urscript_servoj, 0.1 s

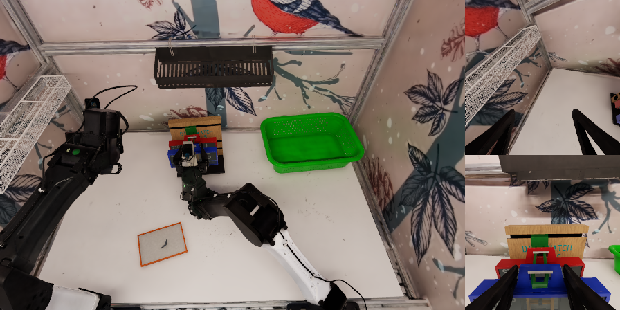R joints 48 146 95 61 44 -7, 511 85 159, 99 6 12, 6 -100 -1, 64. L joints -14 82 84 -40 -46 -7, 398 330 335, 70 57 -44, 45 -82 -35, 83. Camera -116 -58 876, 63 0 -77, -2 -100 -1
servoj([0.8394, 2.5474, 1.6665, 1.0714, 0.7667, -0.1221]) # right
rq_move(72) # right
servoj([-0.2518, 1.4395, 1.4619, -0.6935, -0.8079, -0.1233]) # left
rq_move(17) # left

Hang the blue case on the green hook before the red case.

servoj([0.8246, 2.5832, 1.7075, 1.1009, 0.7298, -0.1433]) # right
rq_move(192) # right
rq_move(12) # left
